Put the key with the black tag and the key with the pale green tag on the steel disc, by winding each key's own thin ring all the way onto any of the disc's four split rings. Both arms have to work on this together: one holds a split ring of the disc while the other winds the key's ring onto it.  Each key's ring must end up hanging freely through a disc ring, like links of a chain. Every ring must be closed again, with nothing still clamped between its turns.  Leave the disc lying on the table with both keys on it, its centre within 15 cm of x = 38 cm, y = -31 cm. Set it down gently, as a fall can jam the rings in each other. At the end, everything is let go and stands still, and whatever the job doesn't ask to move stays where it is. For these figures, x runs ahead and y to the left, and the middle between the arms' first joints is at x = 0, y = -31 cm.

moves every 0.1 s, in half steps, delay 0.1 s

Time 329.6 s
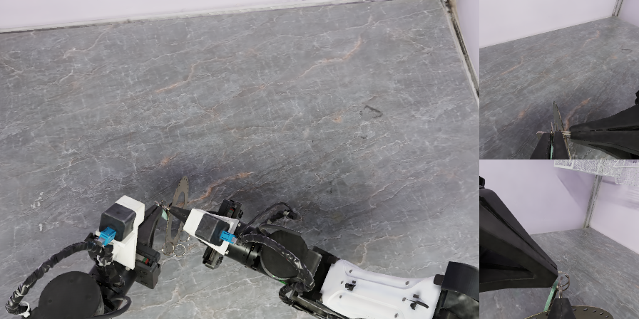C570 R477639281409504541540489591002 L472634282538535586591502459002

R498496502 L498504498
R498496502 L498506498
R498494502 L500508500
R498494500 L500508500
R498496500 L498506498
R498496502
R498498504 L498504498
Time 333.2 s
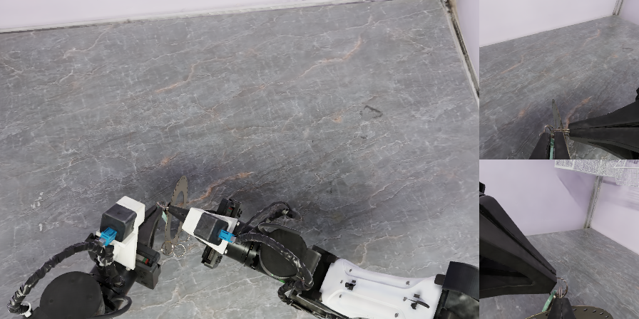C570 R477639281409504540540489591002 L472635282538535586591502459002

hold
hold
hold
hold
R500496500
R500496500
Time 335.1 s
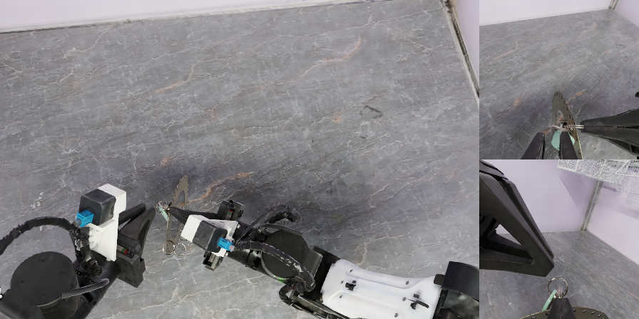C570 R477639281409503540539478590002 L468635282544545578590487458012

R498500500529500487499 L516502483454530496500
R498500500532500485499 L517496486456532502500
R498502500534500485499 L514498483457534508500
R498502500534500485499 L508502483459534512500
R498502500534500485499 L506504480458536514500
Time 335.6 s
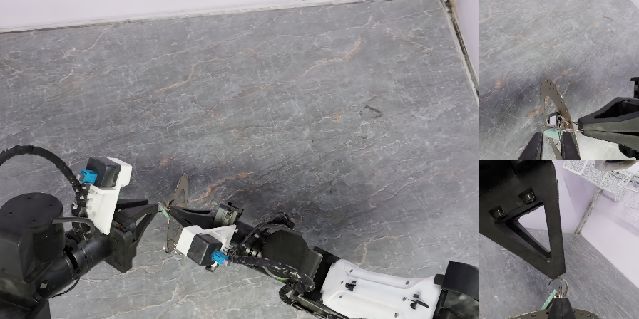C570 R477639281409503541536461585002 L469635284553563557583474451013

R498500500536500485499 L506504478460536518500
R500498500536500485499 L502506478460536518500
R498498500536500485499 L502506476460536520500
R500500500534500485499 L498506476460534522500
R500500498534500485499 L499506474461534524500
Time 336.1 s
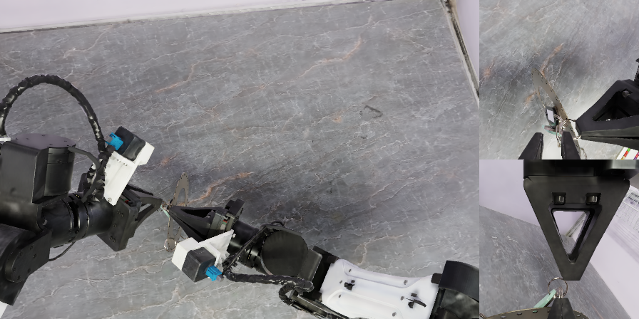C570 R477639281409503541532442575002 L471636286553578532576472441013

R500500500534500485499 L499504470461536526500
R498500498536500483499 L497504470463534531500
R498500500536500483499 L495506467463534533500
R498502500525500488499 L491506465471524527500
R498500498515500493499 L485506464478516518500
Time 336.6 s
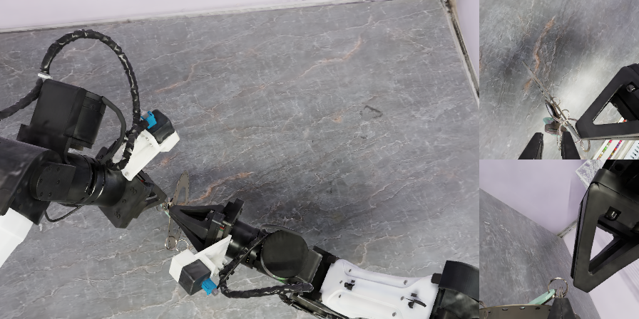C570 R478639281409503541526426562002 L473636288545589508567473431013

R498500500508500497499 L483504464483508512500
L489500473487504507500
L492498481489502505500
L493496485491502505500
L495498487492500503500
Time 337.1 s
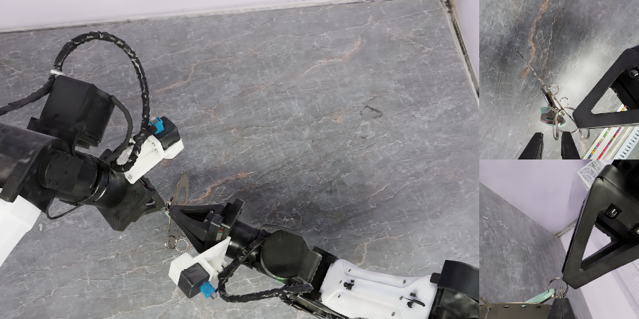C570 R478639282409503541524422558002 L471636285541591502565473429013

L497502490494500503500
L499504492
L500502496
hold
hold
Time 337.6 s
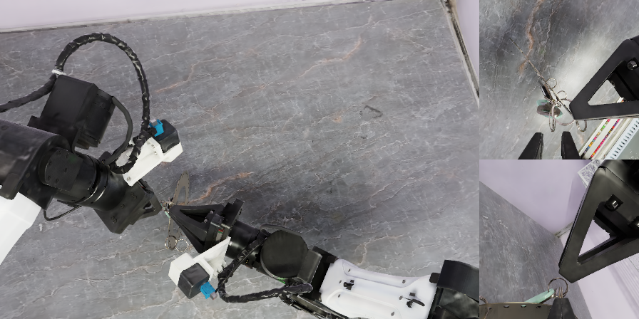C570 R477639282409503541524422558002 L471636284539592499566471430013

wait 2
L502502504
L504504504
L504506504
L504508502
L504510502
L506510503
L504510502
L502510502
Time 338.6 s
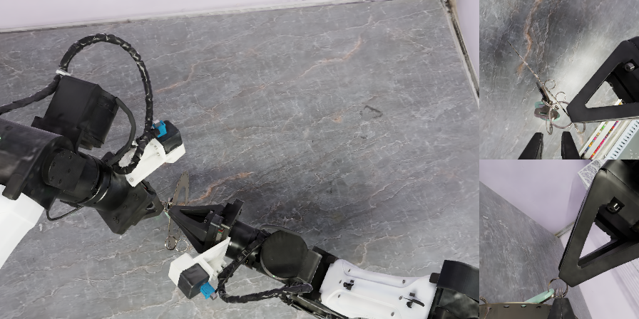C570 R477639281409503541524422558002 L472636284539592499565471429013

L500510502
L500510502
L500510502
L500510500
L500508500
L500506500
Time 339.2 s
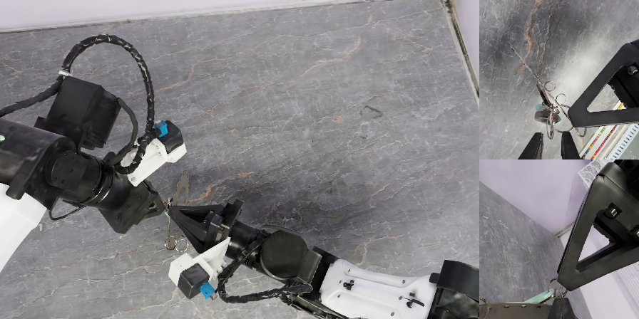C570 R477640281409503541524422558002 L472637284539592499565471430013

hold
hold
hold
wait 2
L498500498500500500495
L498500500500500500495
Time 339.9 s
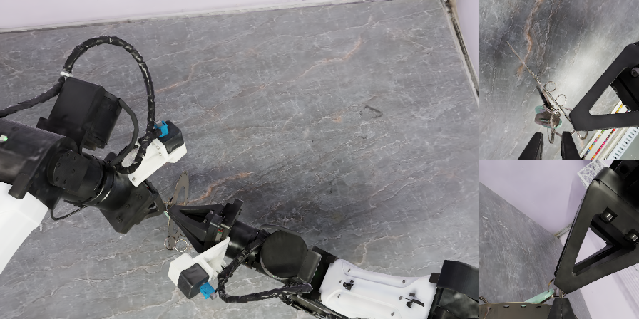C570 R477639281409503541524422558002 L472638284539592499566471430012

hold
hold
hold
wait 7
L500498500500500500495
L500498500500500500495
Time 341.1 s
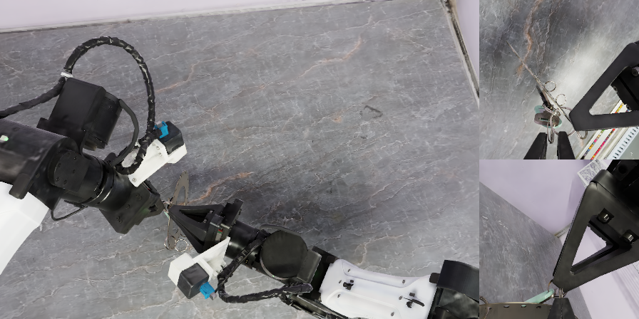C570 R477639282409503541524422557002 L472638284539592498566471430006

hold
hold
hold
L500498500500500500505
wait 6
R500500498492500503499 L500496502507492493500
R500500500485500507499 L500494502512484485500
R500500500479500508499 L502494500518476482500
R502498500475500512499 L504490502522472476500
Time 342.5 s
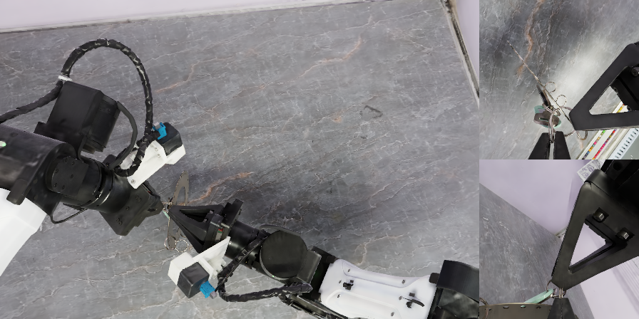C570 R477639281409503541525424560002 L472638283540591501567471432003

R504498502473500511499 L505488507526470476500
R503498506471502513499 L507488509528468477500
R505500507471502511499 L509486511532468479500
R505498509471504513499 L509486513534468479500
R505500511469504511499 L509486515538468484500
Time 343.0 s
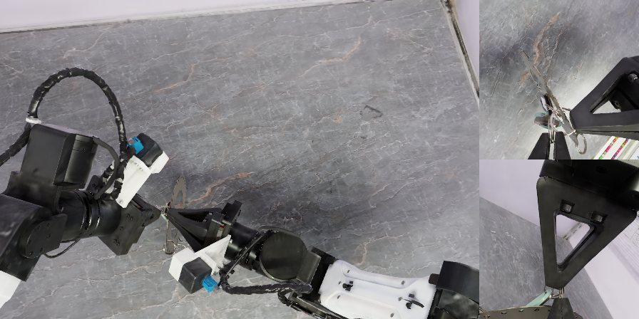C570 R477639280408502539528435570002 L471638282547586522576474440003

R507500511469504511499 L506486517540468486500
R507500511469504511499 L508486517541470488500
R507500511469504511499 L508484519541472488500
R505500511469504511499 L508486519541474490500
R505500511469504511499 L508486519543478490500
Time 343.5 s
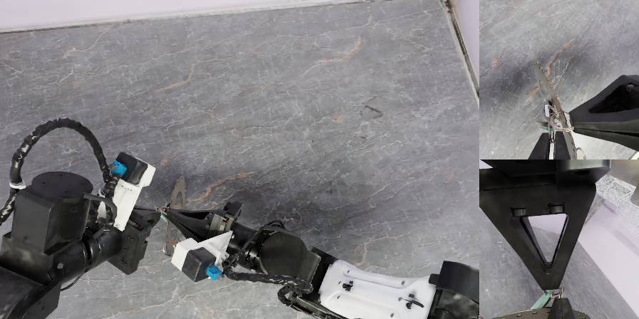C570 R477639280408503539533449580002 L471638281545576547584482449003

R505500509469504511499 L508486519543480490500
R505496509471502513499 L506484519545482488500
R505494511471502513499 L506482519545484488500
R505494509471502513499 L506480517547484491500
R505492507470502515499 L506480517547486491500
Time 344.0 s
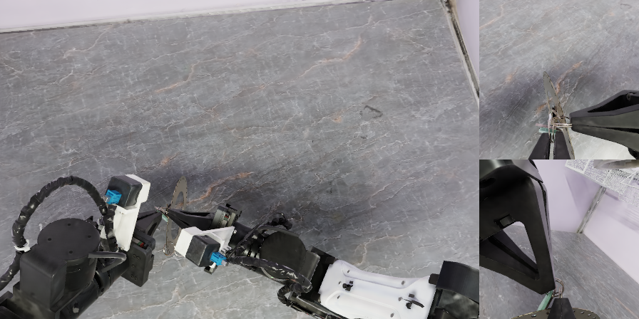C570 R477640280408504540536466587002 L471639281540563567589491455003

R504492504470500515499 L506480517549488491500
R503490506470500515499 L507478515549490491500
R504490504470500515499 L505478513549492493500
R504488504479500512499 L505476513537494494500
R504486504487500511499 L503476512527496495500
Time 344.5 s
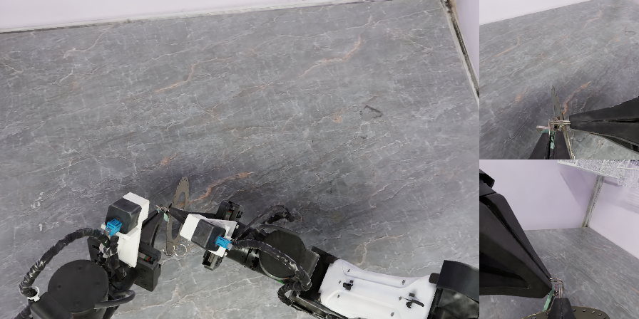C570 R477641281409505541539483590002 L472639281537545581591500459003

R504486504493500507499 L503476510519498494500
R504488502 L505478509517500494500
R502490502 L503480506515500495500
R502490502 L503480506513500495500
R502490502 L503482506511500495500
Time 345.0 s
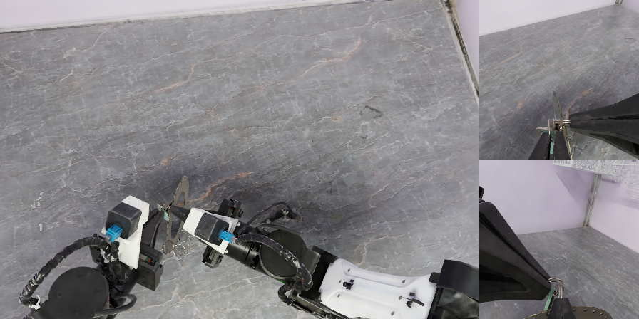C570 R477640282409504541541489591002 L472638282537540584591501459003

R502492500 L504482504511500495500
R500494498 L504484504509500495500
R500496496 L502486502506500497500
L502488502
L502492500
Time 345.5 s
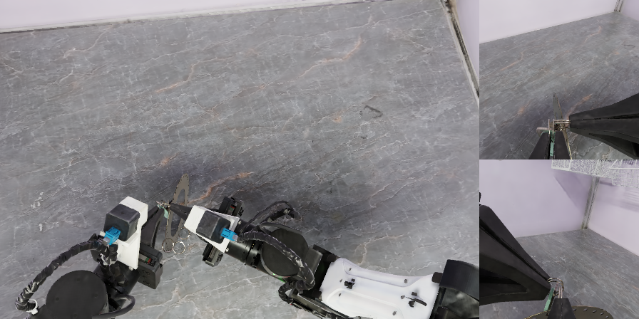C570 R478638282409503542541489590002 L472637282537536585591502459003

R500506498
R500506498
R500506498
R500506498
R500506498
